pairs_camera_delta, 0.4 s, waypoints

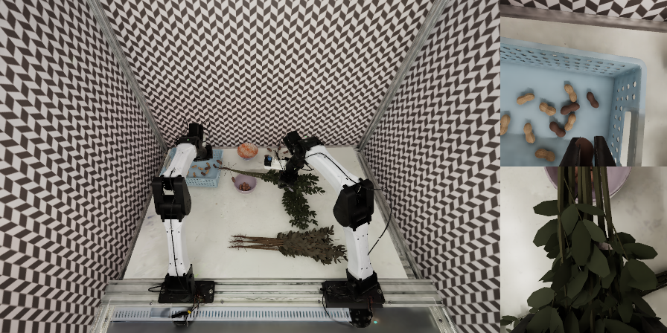R 138 56 909, -33 54 77, 20 -76 62, 78. L -219 -50 1021, 6 15 99, 99 -12 -4, 12. Camera 888, -2 -63 -78

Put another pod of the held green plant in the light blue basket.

R: rotation rx=-0.1 ry=+0.2 rz=+0.3 grip=-4 | L: position x=-33 y=+28 z=+23 rotation rx=-1.6 ry=+2.4 rz=-2.5 grip=-4
